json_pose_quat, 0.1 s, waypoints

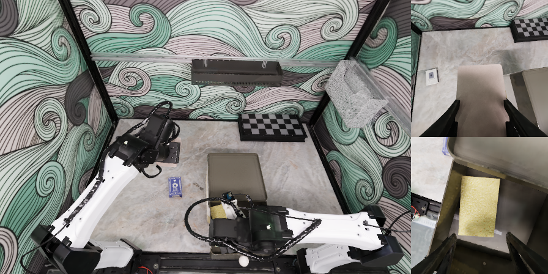R 64 -38 202, 34 12 -93, 36 -93 1, 81. L 300 181 290, 62 -11 -78, -12 -99 5, 58. Camera -144 60 877, 66 -1 -75, 2 -100 2
{"right": {"position": [0.064, -0.038, 0.202], "rotation": [0.029, -0.965, -0.183, -0.184], "gripper": 0.081}, "left": {"position": [0.300, 0.181, 0.290], "rotation": [0.043, 0.942, -0.047, 0.330], "gripper": 0.058}}

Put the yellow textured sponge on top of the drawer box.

{"right": {"position": [0.076, -0.028, 0.202], "rotation": [0.036, -0.961, -0.143, -0.234]}, "left": {"rotation": [0.040, 0.942, -0.050, 0.329], "gripper": 0.053}}
